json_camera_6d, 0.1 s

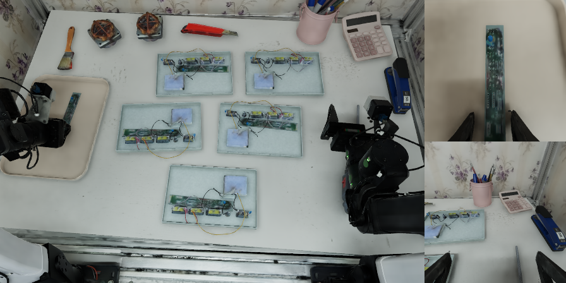R 317 -66 677, 13 -83 54, 99 10 -8, 95. L -400 -35 795, 8 -16 98, 99 10 -6, 39. Camera 718, -1 -42 -91
{"right": {"position": [0.317, -0.066, 0.677], "rotation": [-0.016, -0.548, -0.836, 0.992, 0.096, -0.082], "gripper": 0.095}, "left": {"position": [-0.400, -0.035, 0.795], "rotation": [0.093, -0.981, -0.168, 0.992, 0.105, -0.064], "gripper": 0.039}}

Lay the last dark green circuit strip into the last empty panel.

{"right": {"position": [0.312, -0.068, 0.678], "rotation": [-0.004, -0.568, -0.823, 0.991, 0.107, -0.079], "gripper": 0.056}, "left": {"position": [-0.397, -0.029, 0.795], "rotation": [0.095, -0.984, -0.151, 0.991, 0.108, -0.077], "gripper": 0.016}}
